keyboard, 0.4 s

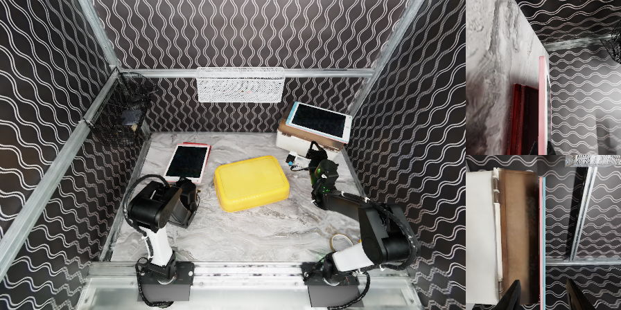R 340 654 560, 10 0 100, 0 -100 1, 47. L -238 813 502, -36 26 90, 1 -96 28, 7. Camera 882, 0 78 62, 100 0 0

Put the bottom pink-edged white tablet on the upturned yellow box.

L> r12 s1 i3 x7
